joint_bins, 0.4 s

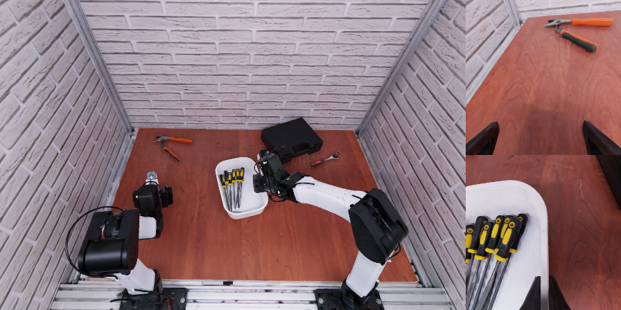R joints 37 103 68 -14 9 23, 394 -41 95, 60 26 -76, 23 -96 -14, 5. L joints 6 91 21 41 -13 6, 371 373 55, 83 30 -47, 24 -95 -19, 85. Camera -118 66 886, 63 0 -78, 0 -100 1

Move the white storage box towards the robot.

138 116 98 143 140 142 0 128 128 128 128 128 128 255
